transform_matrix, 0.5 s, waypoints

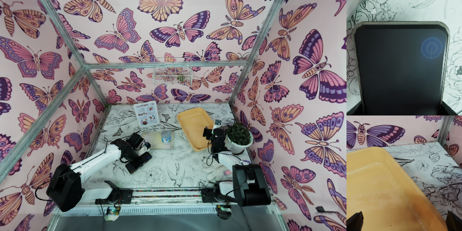R 374 -322 136, 91 -17 -37, -18 -98 1, 91. L 184 179 68, 6 -12 -99, -74 -68 3, 76. Camera -120 -51 891, 63 1 -77, -1 -100 -2
right matrix: 0.368 -0.183 0.912 0.374 -0.062 -0.983 -0.173 -0.322 0.928 0.007 -0.373 0.136; gripper: 0.091
left matrix: 0.673 -0.737 0.063 0.184 -0.728 -0.676 -0.115 0.179 0.128 0.032 -0.991 0.068; gripper: 0.076

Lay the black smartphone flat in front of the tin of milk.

right matrix: 0.367 -0.183 0.912 0.374 -0.062 -0.983 -0.173 -0.322 0.928 0.007 -0.372 0.136
left matrix: 0.077 -0.997 0.008 0.209 -0.978 -0.077 -0.195 0.032 0.195 0.007 -0.981 0.067; gripper: 0.071
